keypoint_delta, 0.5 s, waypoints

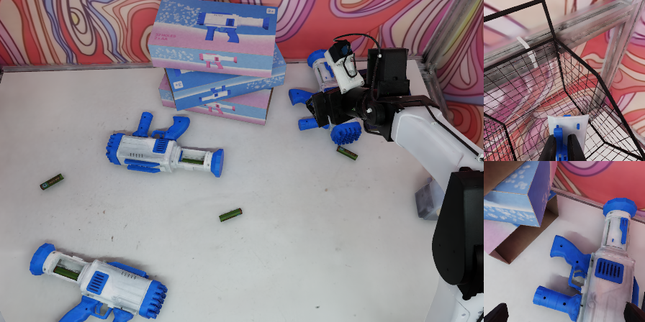R 196 665 532, -34 67 66, 89 1 45, 92. L -526 436 487, -77 44 46, 53 5 85, 11. Camera 795, 1 87 49, 100 -2 0

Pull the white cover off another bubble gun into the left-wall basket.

R527514529534522519561520468 L500486500516488536477489473
